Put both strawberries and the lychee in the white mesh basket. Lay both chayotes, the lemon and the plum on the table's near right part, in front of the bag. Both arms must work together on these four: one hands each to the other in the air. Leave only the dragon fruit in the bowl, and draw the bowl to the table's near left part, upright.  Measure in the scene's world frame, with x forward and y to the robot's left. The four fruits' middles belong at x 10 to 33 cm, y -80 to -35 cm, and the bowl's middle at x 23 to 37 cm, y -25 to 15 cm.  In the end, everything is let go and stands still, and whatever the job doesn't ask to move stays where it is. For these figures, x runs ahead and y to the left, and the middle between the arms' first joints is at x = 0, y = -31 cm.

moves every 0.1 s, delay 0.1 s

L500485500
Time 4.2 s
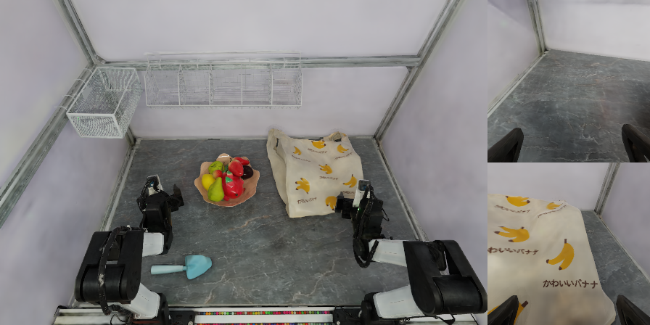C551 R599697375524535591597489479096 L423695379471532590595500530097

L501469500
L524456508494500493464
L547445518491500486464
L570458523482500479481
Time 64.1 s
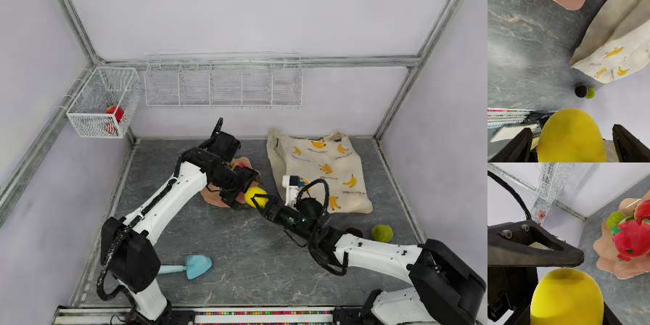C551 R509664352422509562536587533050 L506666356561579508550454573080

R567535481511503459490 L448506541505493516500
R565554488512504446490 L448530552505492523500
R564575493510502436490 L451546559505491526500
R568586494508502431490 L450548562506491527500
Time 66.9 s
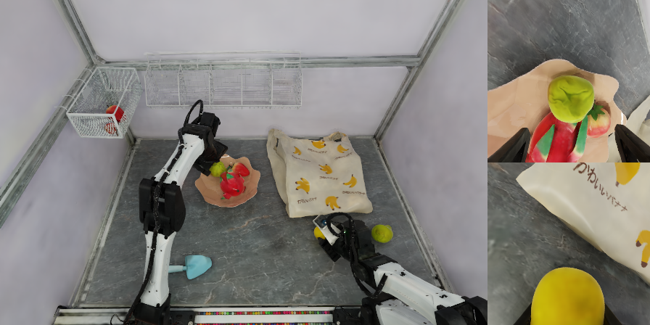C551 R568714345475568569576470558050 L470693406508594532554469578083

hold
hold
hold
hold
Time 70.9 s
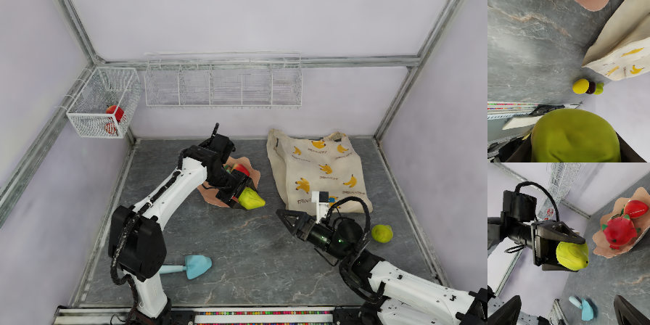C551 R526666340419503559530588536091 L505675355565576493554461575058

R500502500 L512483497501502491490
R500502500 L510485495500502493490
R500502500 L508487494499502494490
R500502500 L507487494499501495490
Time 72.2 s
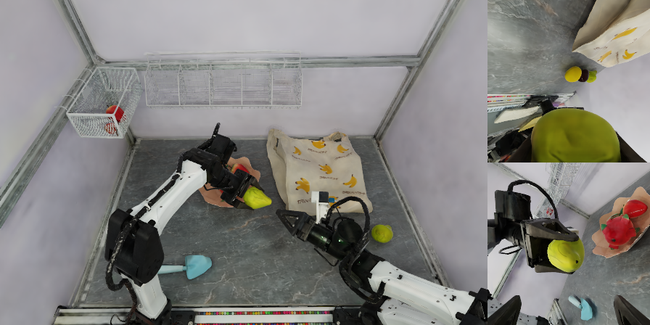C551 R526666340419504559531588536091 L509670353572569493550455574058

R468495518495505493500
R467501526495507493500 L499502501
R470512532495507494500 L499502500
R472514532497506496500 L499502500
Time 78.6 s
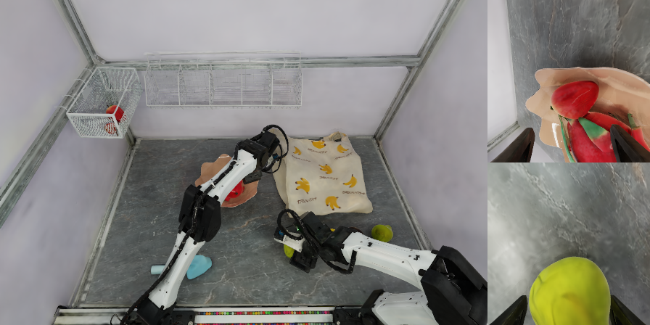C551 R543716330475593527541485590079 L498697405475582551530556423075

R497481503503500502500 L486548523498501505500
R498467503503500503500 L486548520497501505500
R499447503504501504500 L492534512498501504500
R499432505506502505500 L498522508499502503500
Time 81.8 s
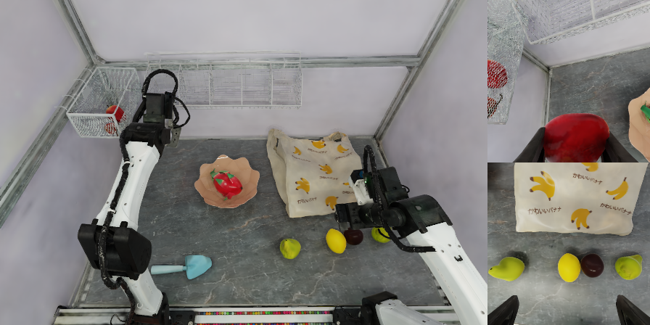C551 R577667339494589546599500513096 L431640399471562573593535507049

L441417495528489481490
L440427501525494486490
L439443516523499491490
L440459529520502494490
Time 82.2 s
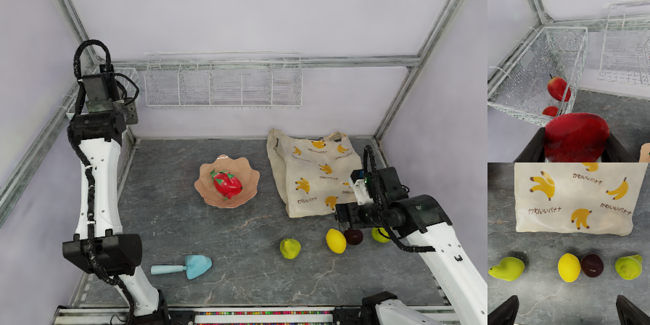C551 R577667339494589546599500513096 L406615398465545582594514532049

L452479541518503497490
L464487548518503501490
L486500535510504500490
L499502523505504499490
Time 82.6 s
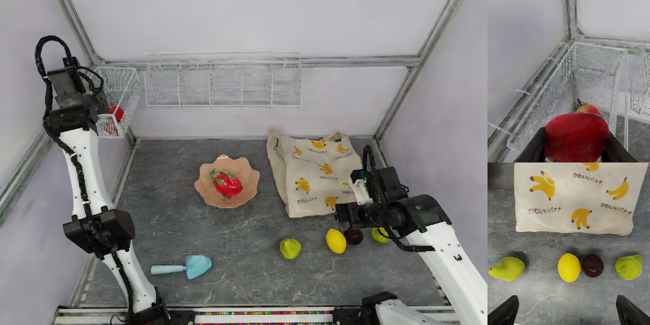C551 R577668339494589545599500513096 L385618410463540584592507538049

L506496509503504498490
L509492502502504498490
L510493499501504498490
L510496499500503498490
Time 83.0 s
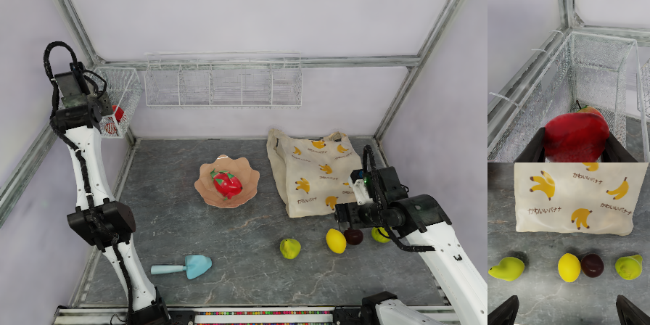C551 R577668339494589545599500513096 L384624414465544583593506536049

L509495500501503499490
L509491500503503499490
L509491500503503499490
L509491500503503499490
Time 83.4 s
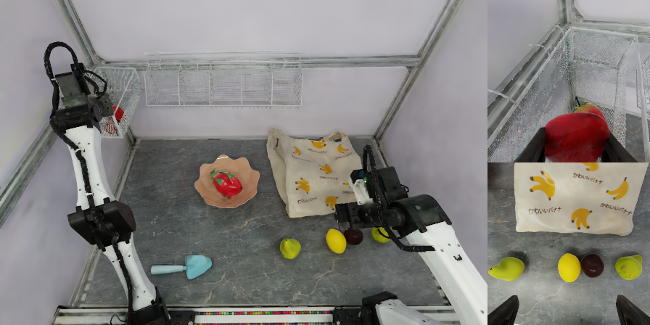C551 R577668339494589545599500513096 L384626414466546582593506536049

L509491500503503499490
L509491500503503499490
L508491500503503499490
L506491499503502500490
L504492499
L504492498
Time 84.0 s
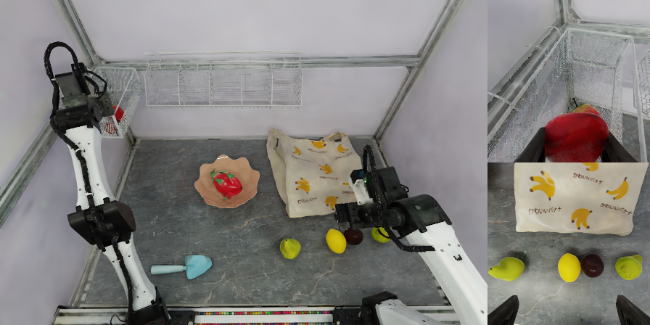C551 R577668339494589545599500513096 L385626415467545583594505534048

L502492497
L502492497
L501493497
L501493497
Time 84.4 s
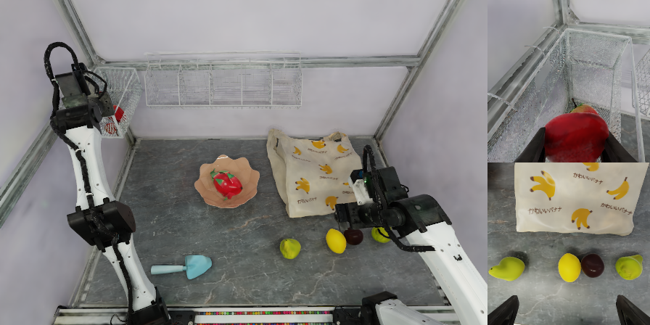C551 R577668339494589545599500513096 L385625415468545583594504534048

L500493497
L500493499
L500495499
L499495500
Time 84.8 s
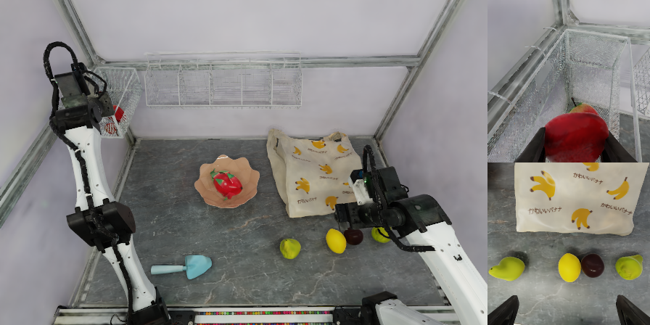C551 R577668339494589545599500513096 L385625414468545583594504534048

L499495500
L499496500
L500496500
L499497500
L500497500
L500497500
L500497500
L500497500
L500498500
hold
L500502501
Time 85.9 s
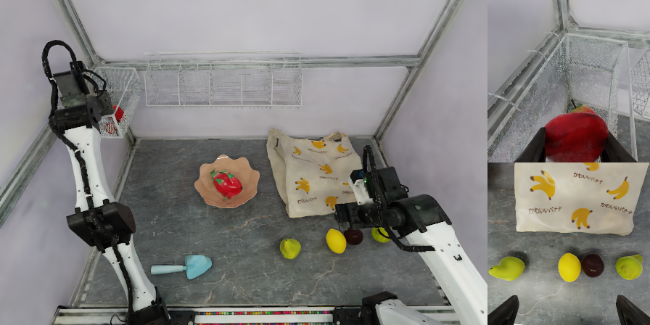C551 R577668339494589545599500513096 L385623414468544584594504534048

L500502501
L500502501
L499502500
L499502500499500499526
L499501500499500499526
L499501500499500499522
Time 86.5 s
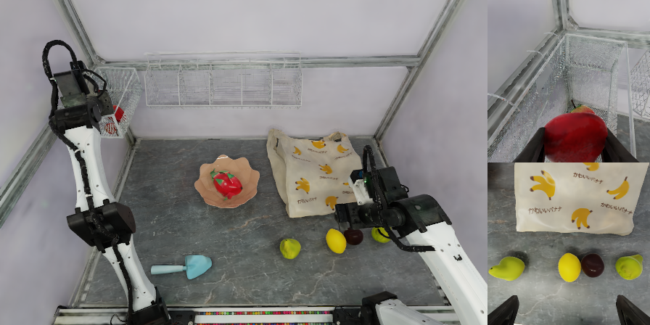C551 R577668339494589545599500513096 L386622414468543584594504534061

L499508502
L500503499499500499500
L501491494502500501500
L512482475500500500500
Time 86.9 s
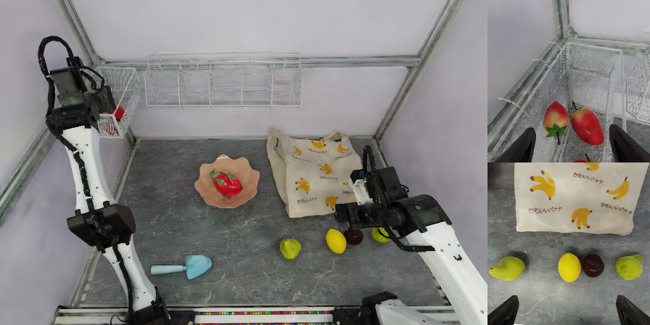C551 R577668339494589545599500513096 L386619413467541585594504534072

L523475455498501498500
L544484443494503494468
L560497440492505489468
L566528449490504480483
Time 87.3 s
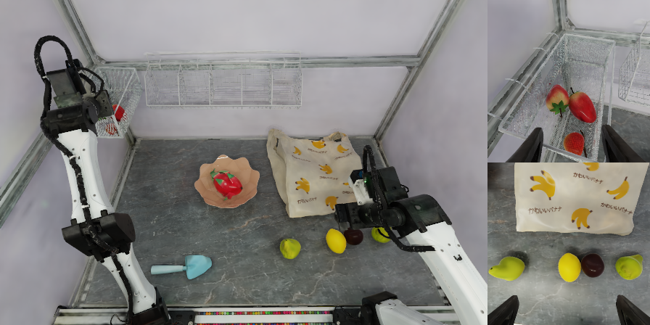C551 R577668339494589545599500513096 L393617402470546584594503533049

L561553462489502472500
L554572472488499466500
L551574477490497463500
L553567479494495463500
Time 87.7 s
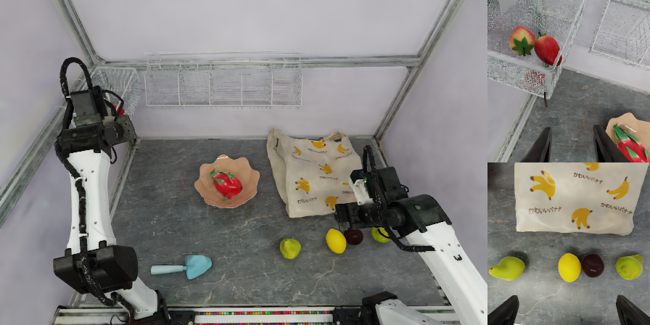C551 R577668339494589545599500513096 L413633387485563576593484532041

L554557479497494464500
L555550480498493465500
L554549481498493467500
L554553482495492469500
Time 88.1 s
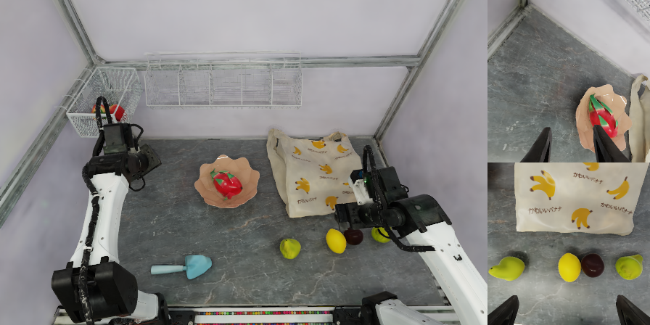C551 R577668339494589545599500513096 L429657377504574567581458541041

L554556482493492470500
L553557482491491472500
L552558481490491473500
L550555483491491475500
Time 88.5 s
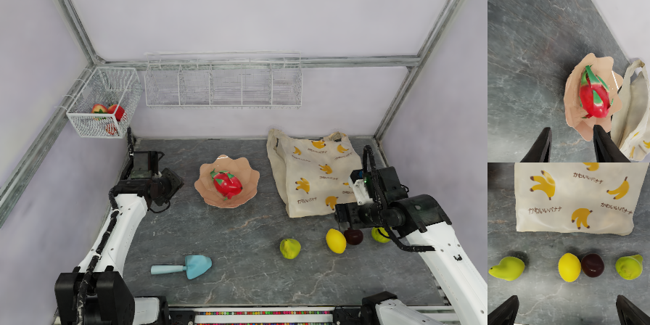C551 R577668339494589545599500513096 L446678369520578559564444553041

L548552486491491476500
L535538498494492481500
L524526510495493485500
L513515514497495490500
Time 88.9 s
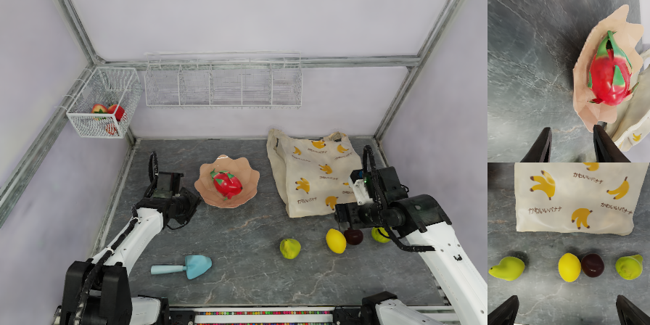C551 R577668339494589545599500513096 L459694363531579552549439563041

L508510508498497494500
L506504503499499496500
L505503500499500497500
L504505498
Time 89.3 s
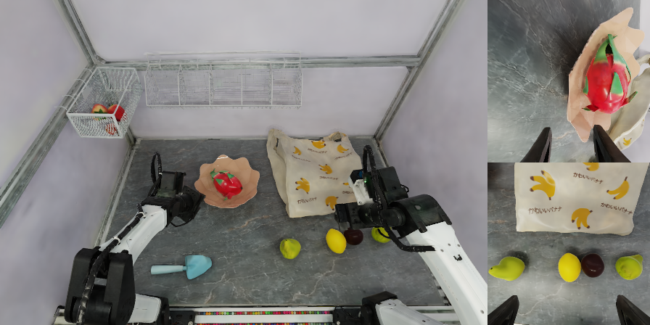C551 R577668339494589545599500513096 L461696367533578553542437565041

L504505497498501498500
L503506497
L502506497
L501506497
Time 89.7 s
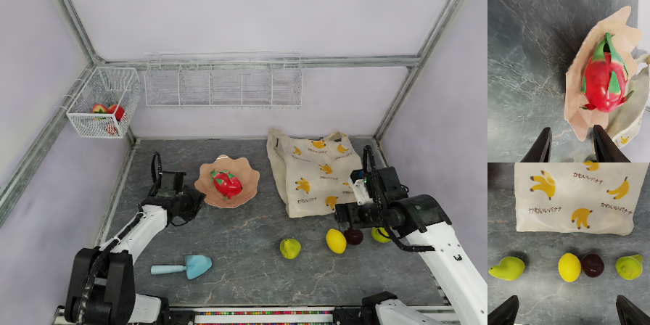C551 R577668339494589545599500513096 L462696367534577554541437565041

L500505497
L500504498
L500502499
hold
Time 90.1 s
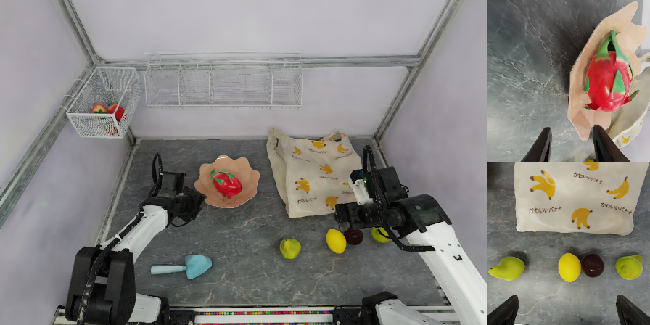C551 R577668339494589545599500513096 L462697366535578552541437566041

hold
hold
L505507504
L511515507500499500500
L514524514
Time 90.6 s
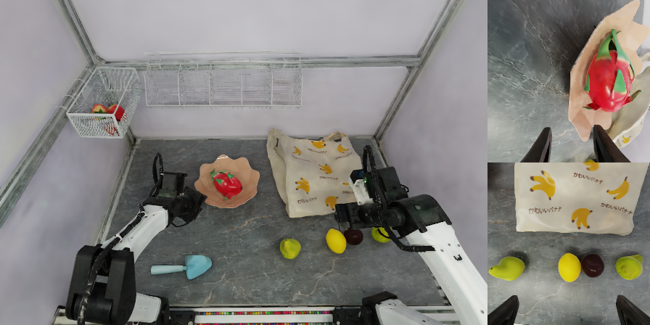C551 R577668339494589545599500513096 L463698367535578552542438566041

L512528519
L507520521503497501500
L503512520504497501500
L501501515505497501500
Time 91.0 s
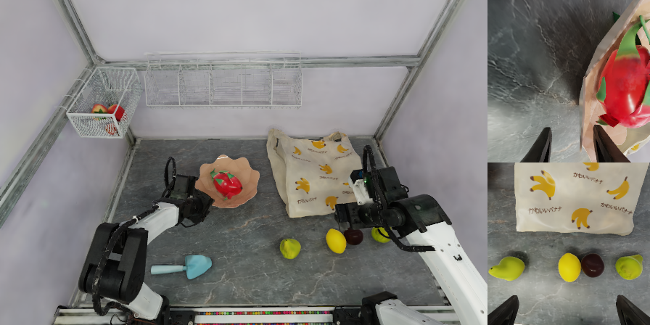C551 R577668339494589545599500513096 L468708369536580549542440568041

L499497511504498501500
L498495508503498501500
L497496506502498501500
L497497505
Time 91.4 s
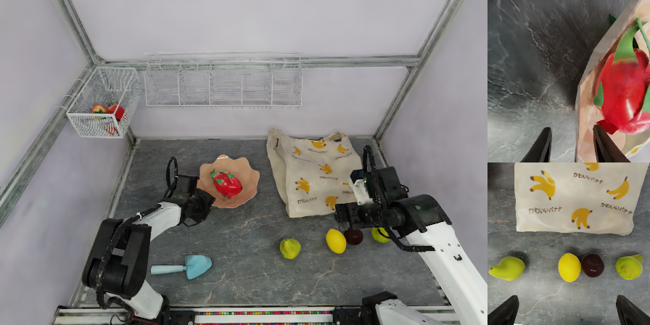C551 R577668339494589545599500513096 L468709371535579551542438567041

L497497505
L498497505502499501460
L499497504501499500460
L499497504501499500483
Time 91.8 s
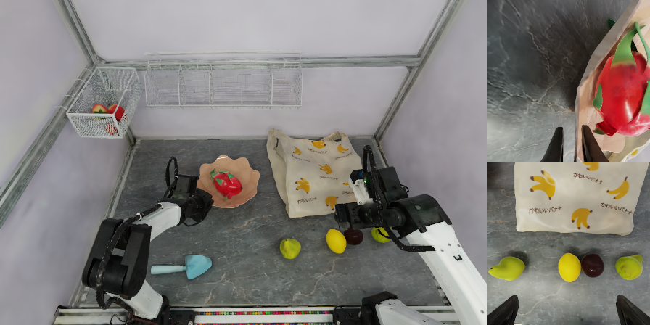C551 R577668339494589545599500513096 L468708373535578552541437566010

L498503497
L499503497
L499502497
L498502492
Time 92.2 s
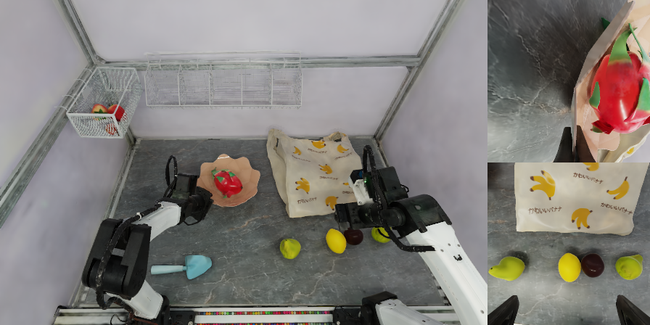C551 R577668339494589545599500513096 L468707373535577554541436565003

L498502487
L496503477
L495503466
L494503454
L495503448
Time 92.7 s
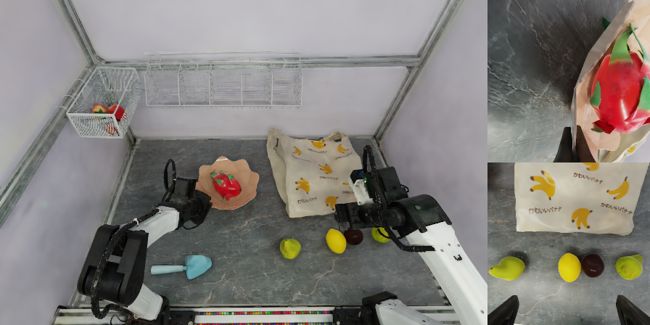C551 R577668339494589545599500513096 L467708368534577554540436566003

L496503446
L496503446
L496503448
L496503449
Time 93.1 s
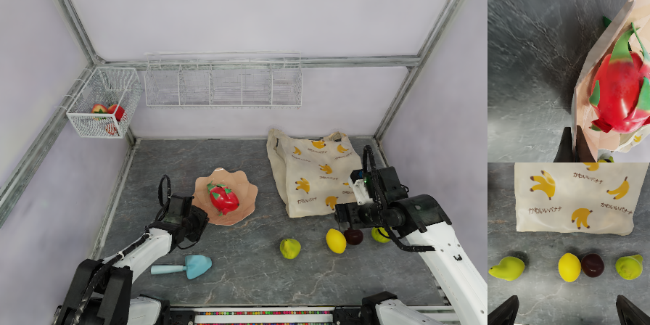C551 R577668339494589545599500513096 L466707353534577554540436566003

L496503455
L497503460
L498504471
L499504478
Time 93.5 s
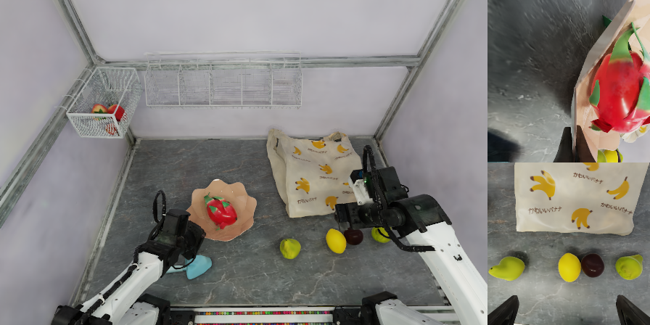C551 R577668339494589545599500513096 L464707340534577553541437566003

L499504487
L500504491
L500504494
L500504494
